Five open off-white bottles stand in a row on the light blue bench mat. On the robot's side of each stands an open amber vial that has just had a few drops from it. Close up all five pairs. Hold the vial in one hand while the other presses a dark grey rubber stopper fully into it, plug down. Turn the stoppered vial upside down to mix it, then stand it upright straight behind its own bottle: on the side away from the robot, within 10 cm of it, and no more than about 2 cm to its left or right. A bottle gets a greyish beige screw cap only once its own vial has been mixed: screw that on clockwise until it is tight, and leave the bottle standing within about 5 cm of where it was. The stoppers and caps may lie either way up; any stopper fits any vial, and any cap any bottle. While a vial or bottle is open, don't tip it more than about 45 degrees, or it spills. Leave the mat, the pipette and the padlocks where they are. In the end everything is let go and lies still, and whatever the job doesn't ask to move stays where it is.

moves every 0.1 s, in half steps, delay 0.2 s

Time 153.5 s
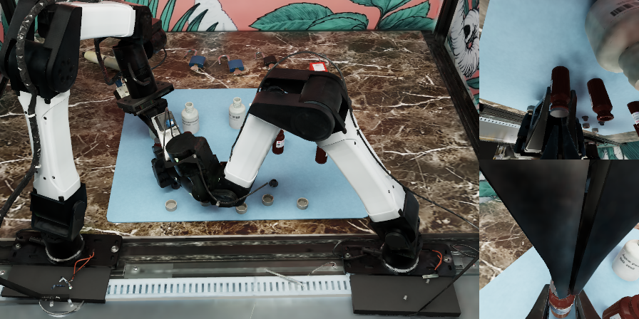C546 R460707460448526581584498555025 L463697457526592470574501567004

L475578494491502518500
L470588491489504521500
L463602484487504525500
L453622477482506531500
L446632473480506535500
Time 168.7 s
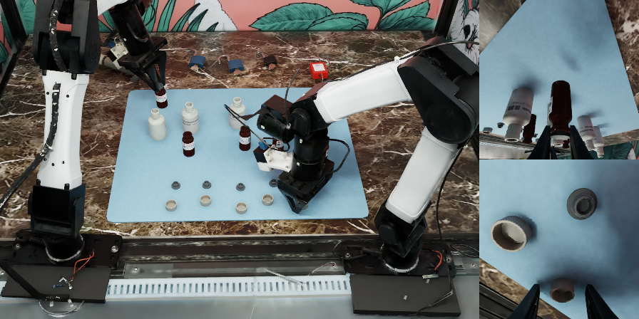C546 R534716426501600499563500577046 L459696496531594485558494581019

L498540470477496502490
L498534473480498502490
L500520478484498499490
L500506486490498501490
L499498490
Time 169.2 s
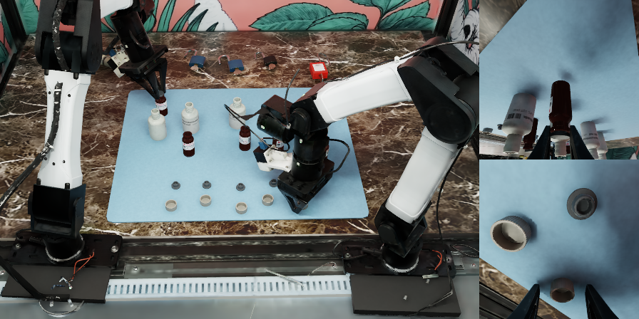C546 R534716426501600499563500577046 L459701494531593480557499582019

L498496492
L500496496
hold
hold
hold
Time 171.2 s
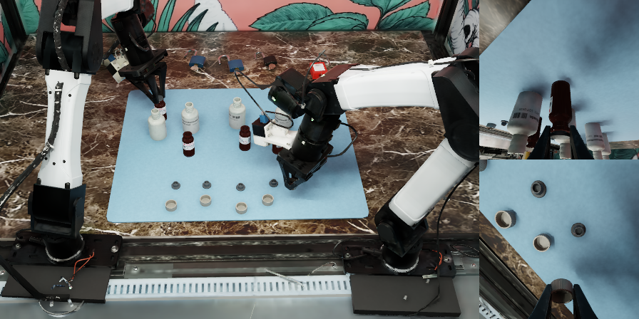C546 R528703431473596505560512579021 L459702492531592476556503583020

R433406561576438600490 L515446533522502488500
R434400560595434593490 L532414532546510472500
R439396559606434586490 L543386525570518461500
R446396548614438574490 L556378498587530449508
R451398540615442566490 L566382485599538442508
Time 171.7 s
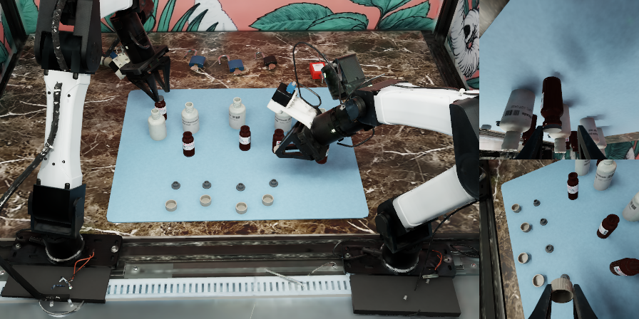C546 R521692442425563518531510594021 L461698493536592482557493582035

R457402530614446556490 L577404480605548439518
R465406525614452551490 L585418478610554439514
R470418526607460544490 L592422475615558438518
R473430523600468537490 L592416471620560438512
R462446516580472531490 L588410470622560438511
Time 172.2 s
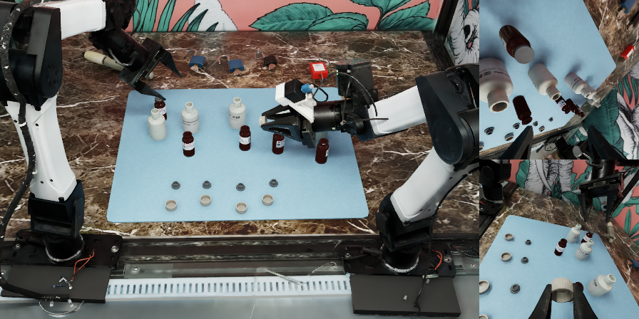C546 R514682452404523516507464593021 L469685480564576513560440553058

R450456508564474526490 L585402466626560440505
R447456505549480519490 L580402463622558442500
R450454497535488515490 L573400459621556444500
R471458493526494512490 L567400457617552446500
R486470496516500508490 L561404453613550449500
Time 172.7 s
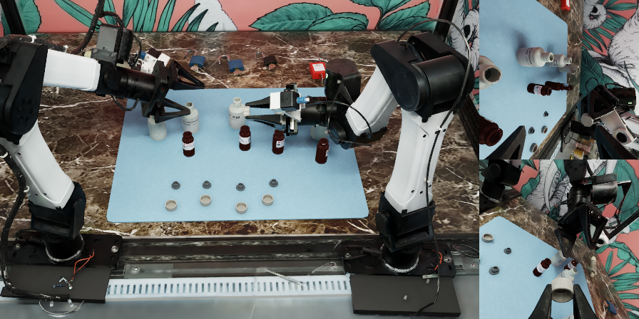C546 R505680456400506506501437578021 L482682468589541519542410494071

R496480502511502505490 L557422458602542455500
R496484502508502505490 L552444462588536461500
R496484502508502505490 L560460465570530468500
R496484502508502505490 L568470467555526473500
R497488501507502504490 L559470478543518480500
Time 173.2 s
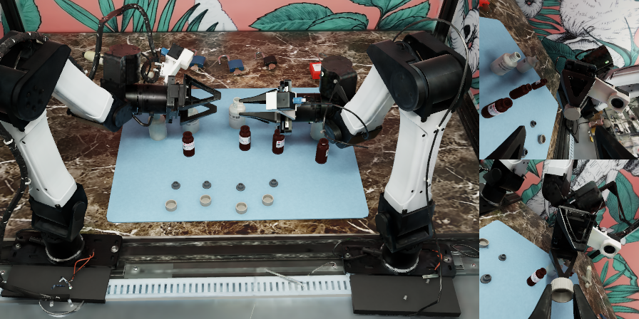C546 R503677455400503503500433574021 L493678459599512505513416448071

R499492502 L546468491535508482500
L528458508532500483479
L518458516529496485479
L512460519525496487488
R500504500 L510462518524496489500
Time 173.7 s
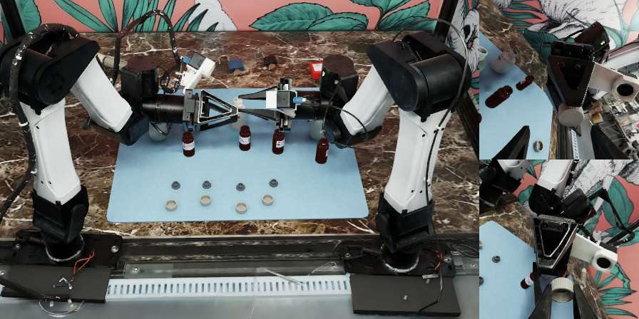C546 R503675455400501504502430571021 L501679453600507494502421439062

L510464518524496489500
L511464516522496488500
L509468513521496490500
L505478508514498492500
L502490504509500496500
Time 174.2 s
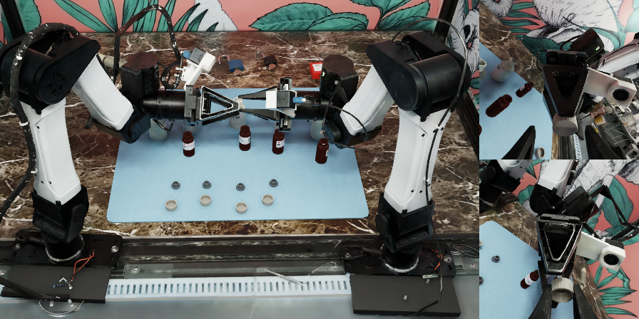C546 R503675456400501504503430571021 L502676455600504496500424435050

L502496501
hold
hold
hold
L500502500497500501460
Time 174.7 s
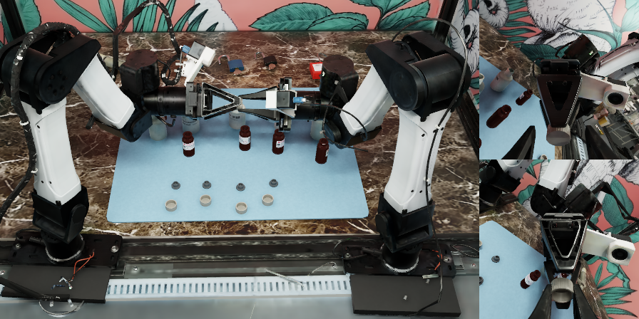C546 R503675456400501504503430571021 L503674455600502497499429430050

L500502500497500501460
L500502500497500501468
L499500497498500499479
L501500498498500499479
L499500497498500499479
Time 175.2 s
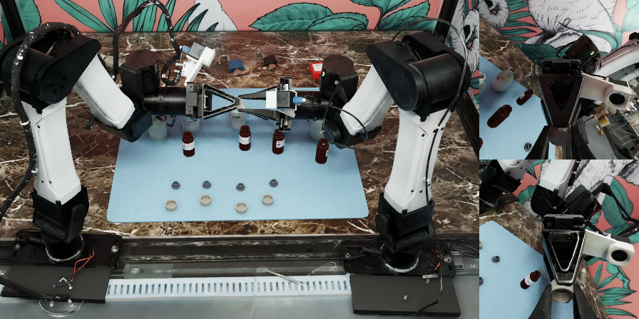C546 R503675456400500504502430571021 L503674456600502497499428430022

R500502500498500499520
R500502500498500499520
R500502500498500499518
hold
L498504499
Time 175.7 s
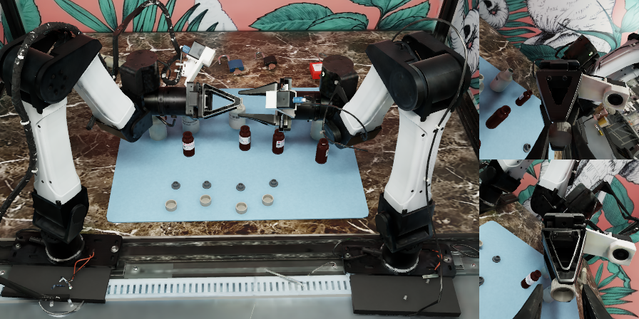C546 R503675456400501504502431572040 L503674455600501497498428430022

L498506499
L473510504491496506490
L448514507485492509490
R492502531490524505500 L437516514465480518490
R486504562479548510500 L433510519449470524490
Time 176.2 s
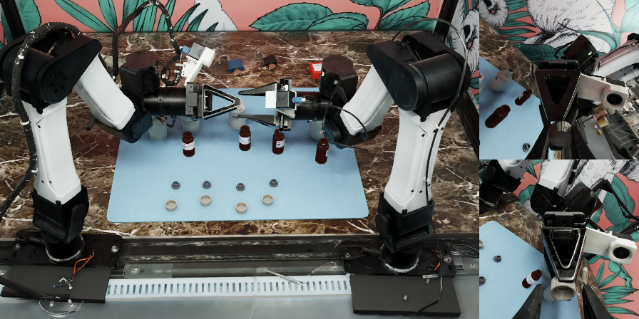C546 R503675456400501504502431572040 L502675455600502497500427432022

R471526572452560517530 L441514522434462529490
R465542570429564522530 L442530527421454535490
R463546555427554525516 L439550532409446542490
R468536543432546525500 L437552536405440546490
R480514539451538526500 L430546539404434550490
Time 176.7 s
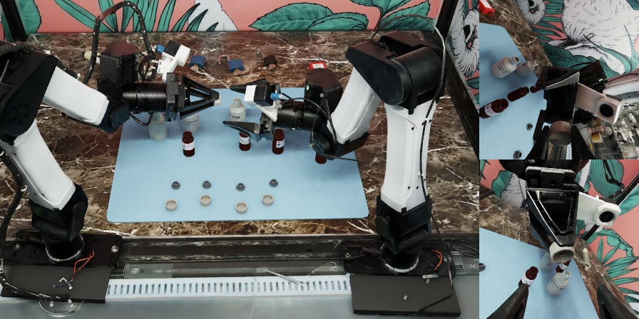C546 R497681462403502524519446582069 L492674459598514513518414452022

R488496537468530525500 L424546537403432552490
R496478533486522522500 L416552532404428558490
R500470526497514517500 L410554523404426562490
R498466518503508514500 L405560516407424569490
R497466512507504511500 L400564508407424571490
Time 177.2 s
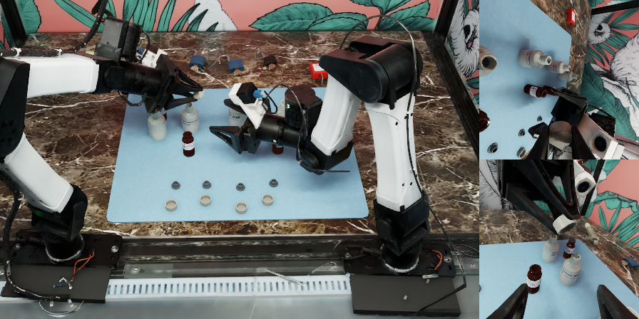C546 R492691466410509543541480589070 L481678469578554532552416517022

R496466510509502513500 L395560497413428577490
R495466508510502511500 L391552493418430581490
R496472507508500510500 L401540492427436577490
R498482503506500506500 L412530489436442571490
R500492500 L423530480446454558490
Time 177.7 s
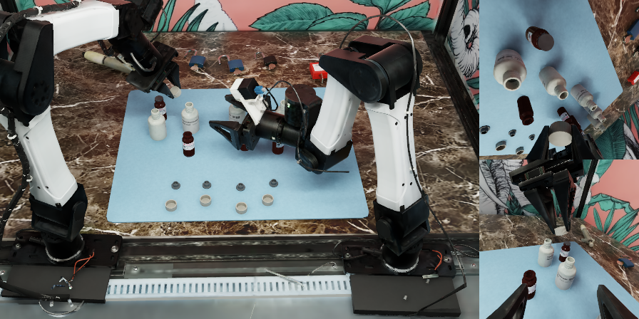C546 R492689468411505546544481588070 L468686479534591522557461572022

L431532471455462549490
R500504500 L444532462466474535490
R500506500 L457528463475484524490
R500506500 L468514465482490517490
L474508467484494514490
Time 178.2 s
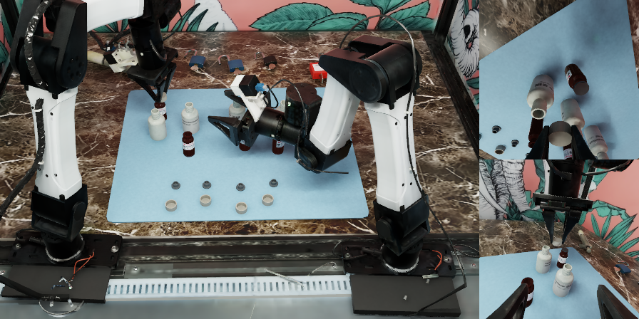C546 R492686468411502546545480587070 L461692482506600506544493590022

L476508466484496511490
L476508466484496511490
L478508464482496510490
L478508464482496510490
L480508468485498509490
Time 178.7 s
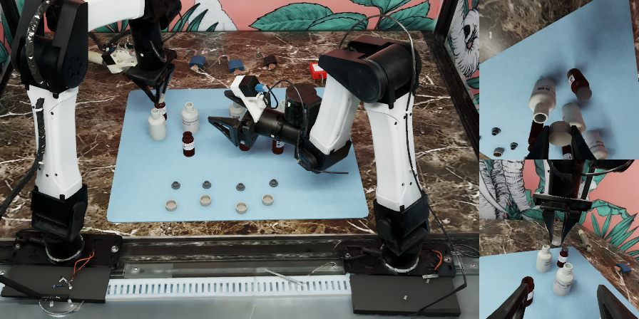C546 R492687468411502546545480587070 L460693483503600505542494591022

L484506473486498508490
L487504480490500505490
L491502487493500503490
L497500493
hold
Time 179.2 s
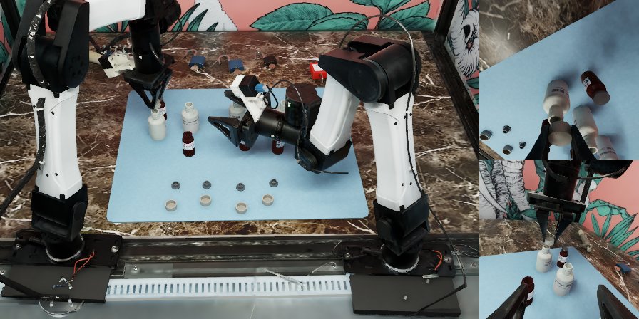C546 R492687468411502546545480587070 L458694479500600499541501591022

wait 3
L501504503
L501510503
L501514503
L503516507
L505512510
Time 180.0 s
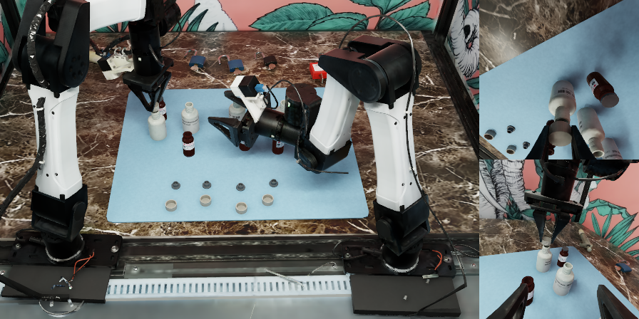C546 R492687468411502546545480587070 L457695477498600496541504591022

L506512513507500497490
L505512510504500498490
L501514506500500500490
L501508503500500500490
L502504504
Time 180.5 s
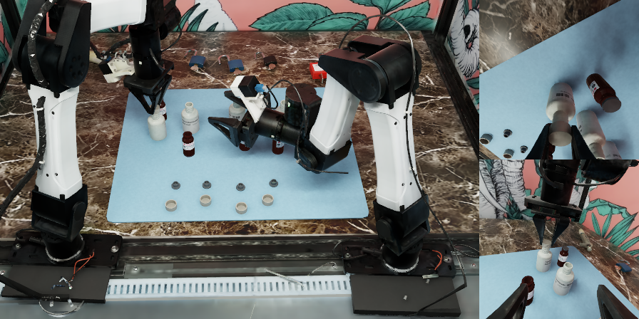C546 R492687468411502546545480587070 L457697478499600498541502591022

L501504503
L501504503
L502504504
L501504503
L502504504
L502504504
L502504504
L501504503
L501504503
L501504503
L501504503
L501504503
L501504503
L498514499497534501490
L497524493494566501490
L497530493494594501490
L496536491492608502490
L495538490492614502490
L494536487490618501490
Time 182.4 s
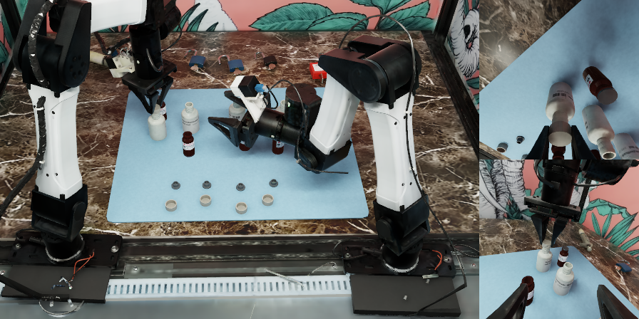C546 R492687468411502546545480587070 L458697478499600498565502576022

L495534485490620501490
L498534485490622501490
L498534485489624502490
L495534485489624502490
L494532487490624501490
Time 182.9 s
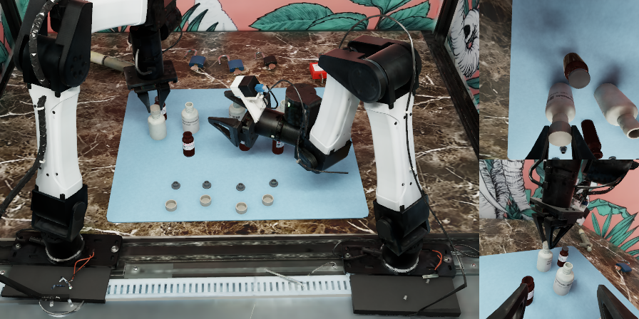C546 R491687468411502546545480587070 L458697478499600499596501526022

L494530487492626502490
L495530485492626502490
L497530486492624502490
L495528485492624502490
L494524487492622502490
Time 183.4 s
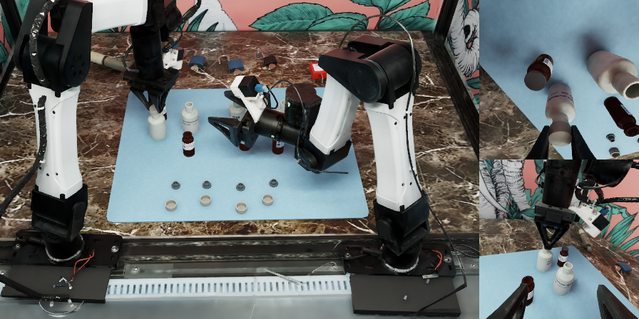C546 R491687468411502546545480587070 L458698478499600499587500450022

L494522487494622501490
L494518487494622501490
L495518485494622501490
L495518485494622501490
L495518485494622501490
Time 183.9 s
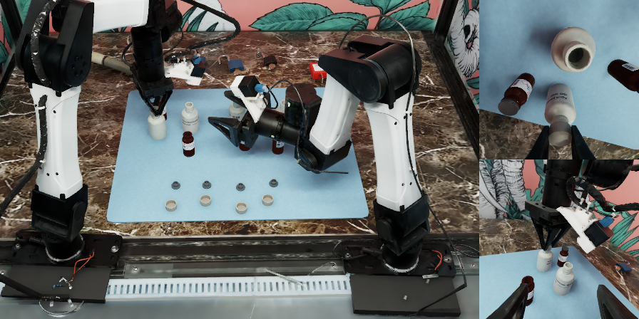C546 R491687468411502546545480587070 L458698478499600499533499406022

L495518485494624501490
L496502491497592501490
L498486496503558499490
L498480499503532499490
L501474498504518498490
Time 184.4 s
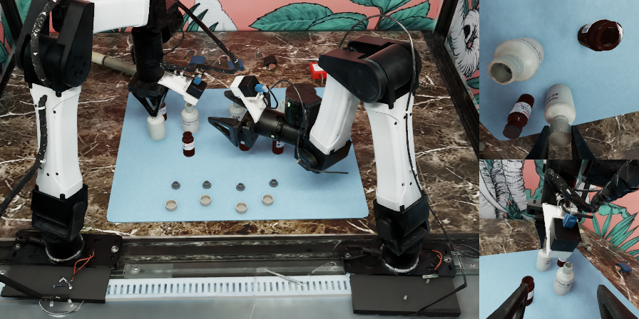C546 R491687468411502546545480587070 L457698478498600499470498405022

L501476498502510497490
L501476498502506497490
L503476499502504497490
L504476498502504497490
L503476499502504497490
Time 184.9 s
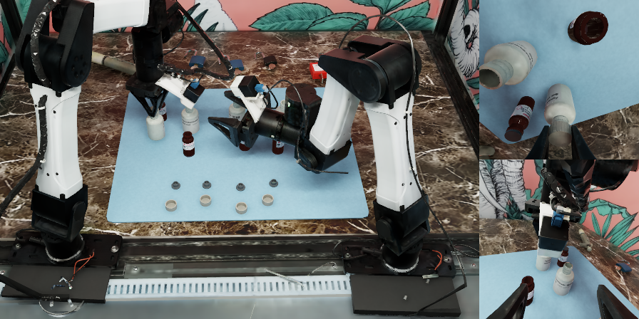C546 R491687468411502546545480587070 L457698478498600499461498408022

L504476500505504496490
L506478502505502496490
L506482502505502496490
L505482503505500496490
L503484502505500496490
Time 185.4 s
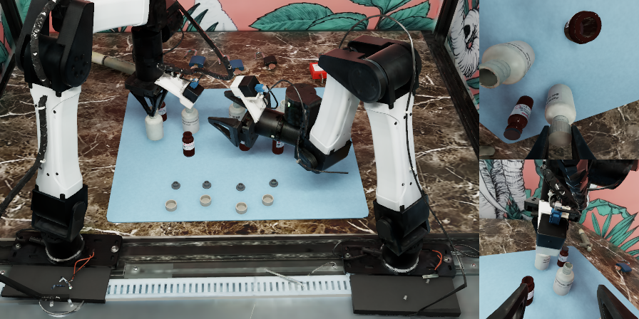C546 R491687468411502546545480587070 L457698478497600498460497409022

L503486502
L503488499
L503494499
hold
hold
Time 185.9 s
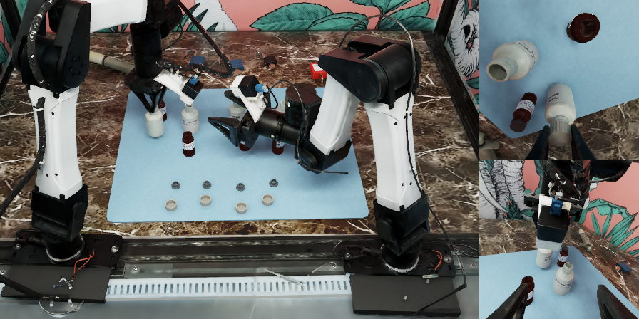C546 R491687468411502546545480587070 L457695478498600500460499409022

hold
hold
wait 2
R477502492498502499500 L509472494495492492490
R453506484498504499500 L519442486492486483490
R425506481 L529424480487448468490
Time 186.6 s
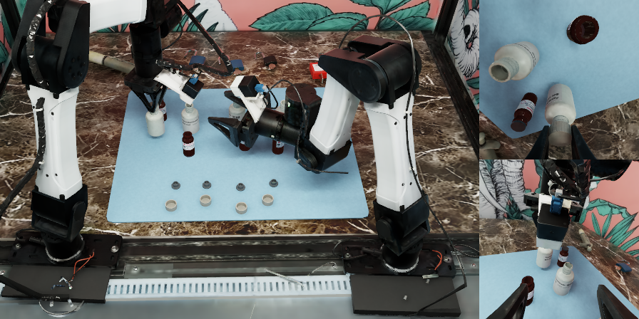C546 R491687468411502546545480587070 L457695478499600500460499409022

R412508482498502499500 L534422472483414456490
R419510508 L529434462472388454490
R427508529497506498500 L525442461465374454490
R449512536498508496500 L521460463461382461490
R463516529496506495500 L518476464459394464490
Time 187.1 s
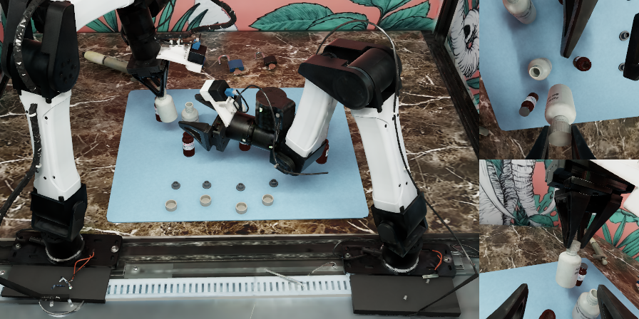C546 R477686464410500543542480589070 L463683475518598499488501401022

R481520512494504494500 L518488476465420473490
R491518504496504495500 L517492485473438478490
R496514500 L514496497484462485490
R497510498 L508502503490476489490
R497510498 L505504508495486492490
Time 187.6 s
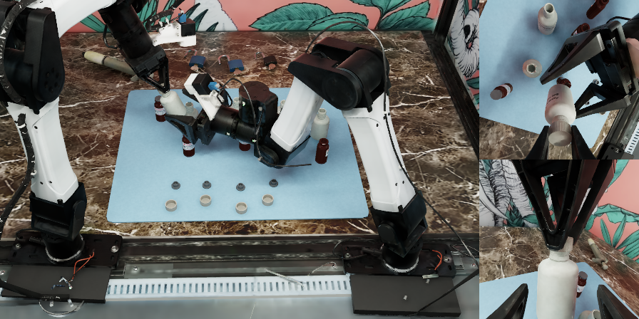C546 R470686470411501545544479587070 L465675468538593497545479413022

R497508498 L502506508499492494490
R497508498 L500508507500494496490
R498506499 L500508507500494496490
L500506507
L501500506
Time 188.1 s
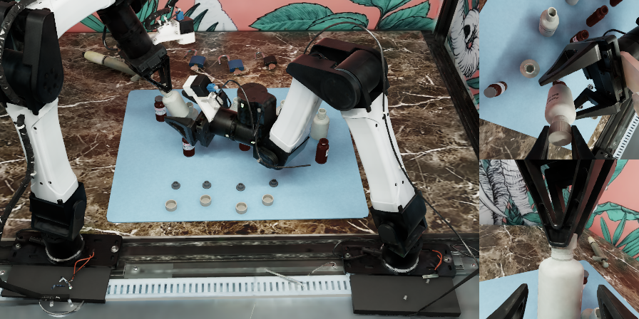C546 R469687469411502546545480587070 L466675468540591496551474418022

L502498504
hold
hold
hold
hold
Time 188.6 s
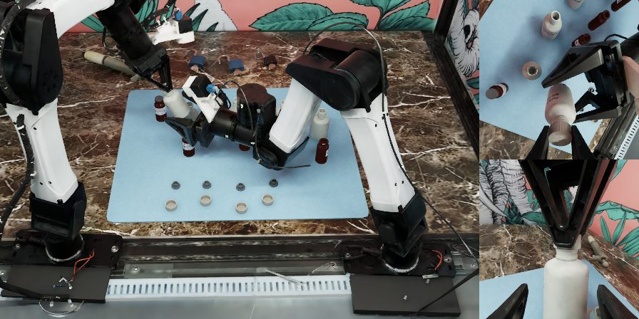C546 R469688469411503546545480587070 L466675469542591498552474418022

R500494500500498500487
R502490501500498500487
R502490501500498500460
R502488501500498500460
R502486501501498503460
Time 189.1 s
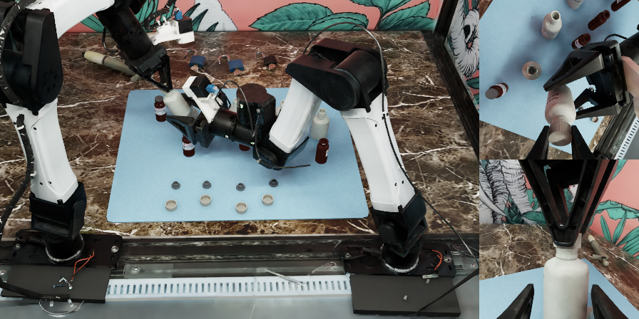C546 R469688469412503546545480587050 L466675469542591498552474418022

R500484500501498503464
R501484498501498503464
R502484501501498503464
R501486498 L500500500507514500490
R501486498 L500500500514526500490
R501486498 L500500500529556499490
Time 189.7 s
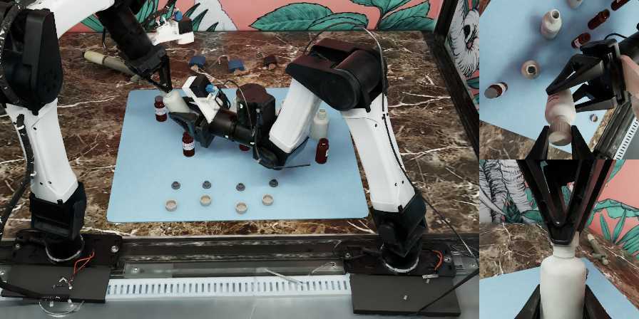C546 R469688470412504547545480587037 L466676469542591497552474419022

R501486498 L500500500540580500490
R501488498 L502500501550602499490
R499488497 L502502501558618499490
R499490497 L502502501563628497490
R499490497 L502502501568638498490
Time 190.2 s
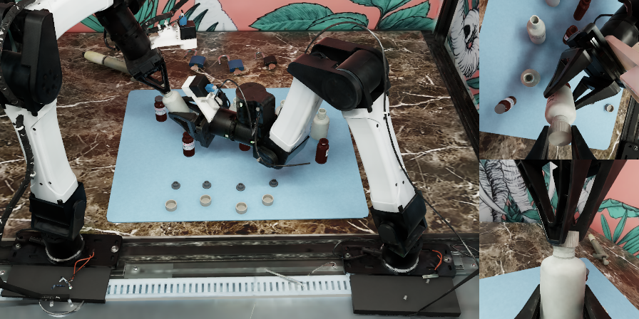C546 R469688469412505547545479587037 L466675469542591498521487403022

R498492496 L499504502569638499490
R497494493 L498504499568634501490
R497494493 L497504501551600502490
R498494496 L499506502537568502490
R498496496 L499506502524546503490
